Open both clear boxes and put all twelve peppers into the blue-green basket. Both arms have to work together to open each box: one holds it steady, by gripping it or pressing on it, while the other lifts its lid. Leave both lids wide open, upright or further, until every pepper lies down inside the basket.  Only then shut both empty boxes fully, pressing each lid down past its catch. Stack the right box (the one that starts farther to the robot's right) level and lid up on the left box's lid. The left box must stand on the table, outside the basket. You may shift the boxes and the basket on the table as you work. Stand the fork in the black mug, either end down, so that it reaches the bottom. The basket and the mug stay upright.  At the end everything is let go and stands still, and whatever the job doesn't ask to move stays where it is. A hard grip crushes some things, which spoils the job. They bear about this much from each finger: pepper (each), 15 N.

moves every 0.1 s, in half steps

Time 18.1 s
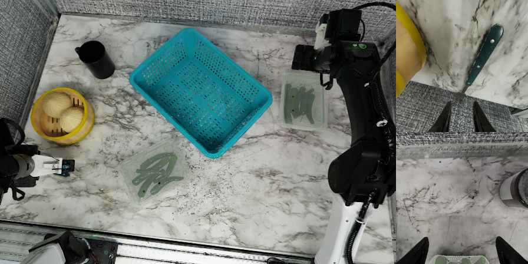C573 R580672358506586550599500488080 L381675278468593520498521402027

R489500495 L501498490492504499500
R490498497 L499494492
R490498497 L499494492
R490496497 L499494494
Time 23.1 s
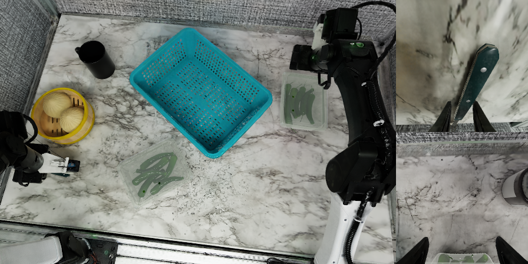C573 R579671357507587549599500487080 L381688277477597497498496400027

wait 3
L500506500
L500510500496500498500
L500516500494500497500
L500520500494500497500
L500500500500500500500
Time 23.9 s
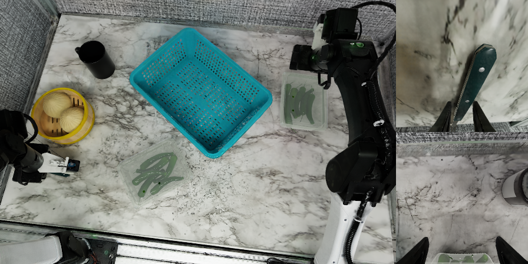C573 R579671357507587549599500487080 L381688276478597494498494400027

L500500500500500500500
L500498500
hold
R500508502502500502500
R502516504504502502500
R502530498500502500500 L500498500500500500480
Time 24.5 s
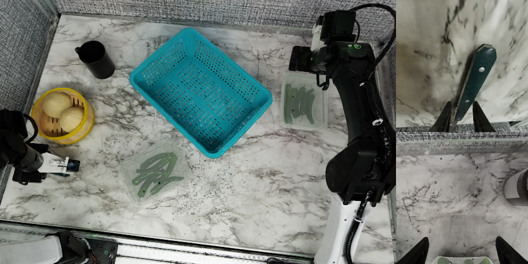C573 R579675357507587548599500487080 L381688276478597494498494400021

R501532492498502500500 L500498500500500500480
R499512490 L502478502511502505491
R498502486 L504460504519502508500
R495488476500500502500 L515430504534506512500
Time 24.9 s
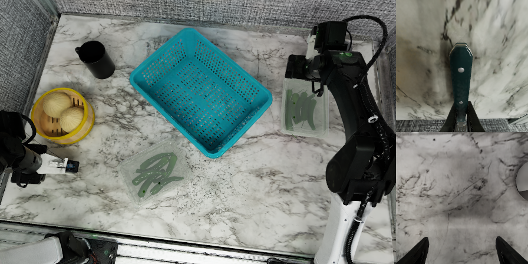C573 R579682356506589546599500487080 L382686276477597497498496400011

R495470474 L523414506544508515500
R493454471502498502500 L542396515560502513490
R490450467502496500500 L555386524574496510490
R487454455498492500500 L562376553584480493491
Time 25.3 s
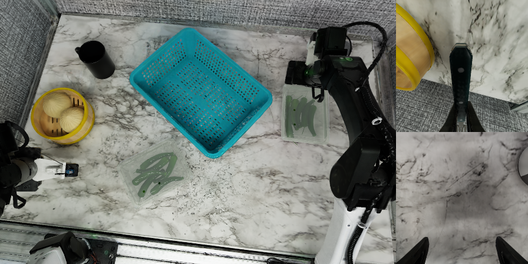C573 R578683351506590543599499487080 L387669277468591526493525403011

R484462443496490500500 L565372575588466474491
R478466432492488501500 L557380598581452453491
R476466426490486501500 L549374615582442439491
R471466425490486501500 L540374628579434429491
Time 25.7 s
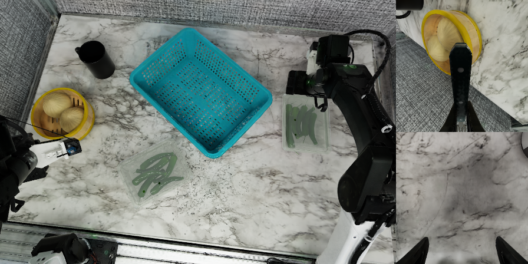C573 R577681340505592538600499490080 L396651289473580554521560422011

R469468419488484501500 L537378633574434421491
R466472415486484502500 L536386639567434414491
R464474413484482502500 L536388643564434408491
R466476411484482502500 L539394653560436405491
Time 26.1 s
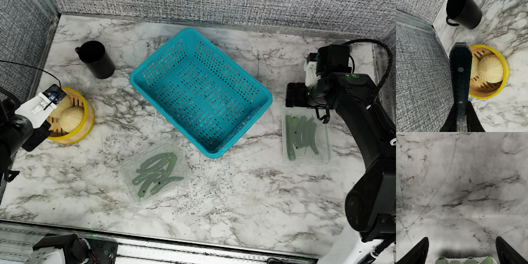C573 R575680330503595533600499495080 L400640304480574564560561448011

R467480407484484502500 L540398659558438403491
R467480407484484502500 L541406668552442404491
R468480411484484502500 L544410674550444404491
R469480421486484502500 L548420682545454413491
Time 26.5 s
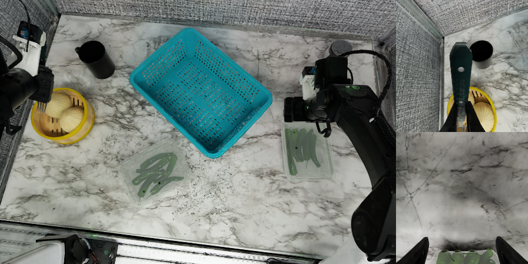C573 R571679317501597525600499501080 L406631331489568572594530486011

R472480427486486502500 L551428684542464423491
R475480438488488501500 L554436675538478443491
R478480446490490501500 L553440665536490460491
R476468466496486502500 L541452650531496474491
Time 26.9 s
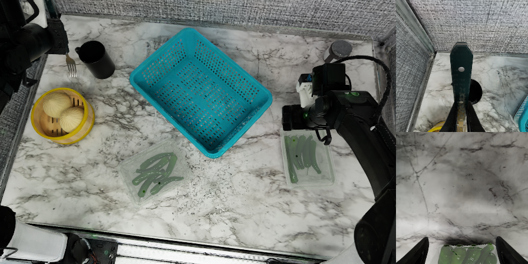C573 R569678311500598521600499505080 L413629356496563578600505500011

R474456481502482504500 L526462644530498485491
R492426479509478509500 L514474621527500491491
R511400475513476513500 L509482602524500495491
R557392449514482519460 L510476567520502498491
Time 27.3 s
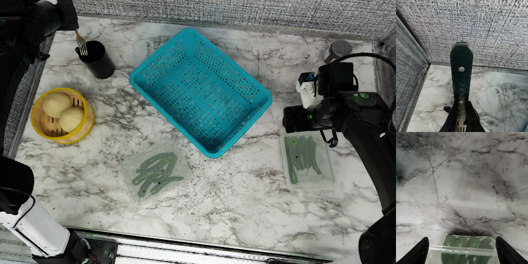C573 R568673310495597523599502513080 L414631371498560580600502502011

R594400427510488521460 L509464545520502498491
R612446401498496522460 L509458527520502498491
R604494382487498526460 L509458523520502498491
R563554382471498529469 L509460523518502498491
